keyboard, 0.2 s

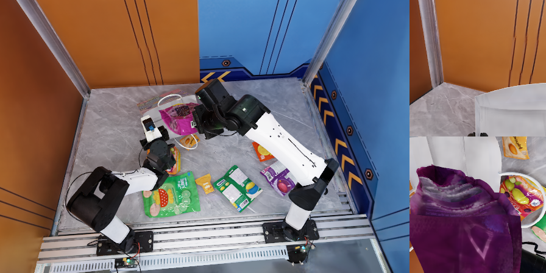R -30 636 429, -49 78 40, 34 59 -73, 11. L -222 737 496, -49 -5 87, 87 0 49, 3. Camera 954, 0 86 51, 100 1 0

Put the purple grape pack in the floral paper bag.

R> a10 f17 w17 x3 L> x3
